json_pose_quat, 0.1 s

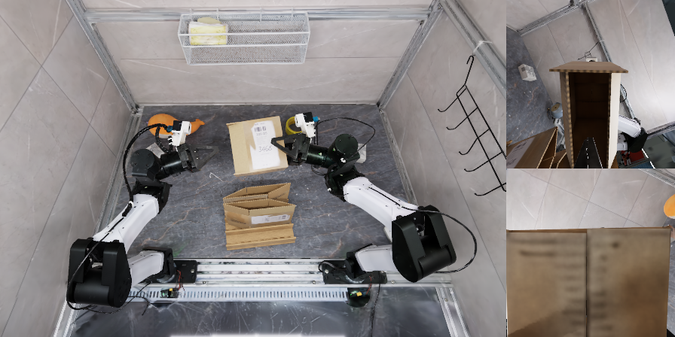R 286 -41 317, 21 97 10, 39 1 -92, 86. L 273 128 314, 32 -94 11, -40 -2 92, 0. Camera -150 13 922, 51 1 -86, 0 -100 -1
{"right": {"position": [0.286, -0.041, 0.317], "rotation": [0.709, -0.666, -0.059, -0.222], "gripper": 0.086}, "left": {"position": [0.273, 0.128, 0.314], "rotation": [0.699, 0.665, -0.022, 0.262], "gripper": 0.000}}

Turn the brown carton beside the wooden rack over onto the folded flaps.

{"right": {"position": [0.286, -0.042, 0.322], "rotation": [0.711, -0.661, -0.065, -0.229], "gripper": 0.081}, "left": {"position": [0.272, 0.127, 0.317], "rotation": [0.699, 0.663, -0.028, 0.268]}}
